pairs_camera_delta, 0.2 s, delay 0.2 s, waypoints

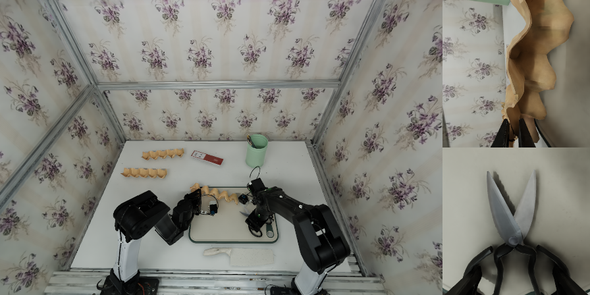R 161 324 909, -4 63 78, 70 -54 47, 75. L -105 211 978, 28 -51 81, -1 84 53, 9. Camera 916, -2 -67 -74

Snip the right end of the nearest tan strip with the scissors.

R: position x=+0 y=+0 z=+0 rotation rx=+0.0 ry=-0.1 rz=+0.4 grip=-1 | L: position x=-2 y=+1 z=-1 rotation rx=-7.6 ry=-3.2 rz=+1.2 grip=-9
